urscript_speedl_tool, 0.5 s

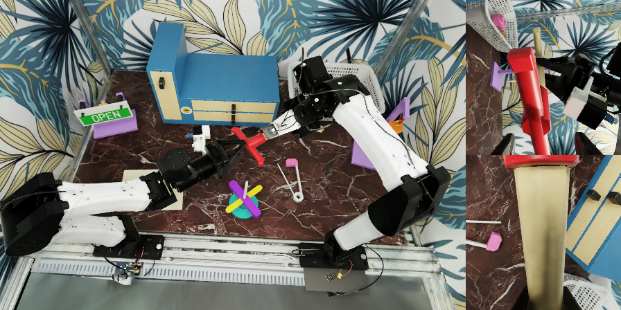R 170 614 477, -23 91 34, -49 -42 77, 21. L 33 604 387, 85 -1 53, 4 -100 -8, 48. Camera 848, 2 86 52, 100 -2 0

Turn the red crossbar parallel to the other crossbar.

speedl(in_tool([0.000, 0.000, 0.000, 0.01, 0.00, 0.00]), a=5) # right
rq_move(255) # right
speedl(in_tool([0.000, 0.001, -0.008, 0.00, 0.00, 0.00]), a=5) # left
rq_move(119) # left
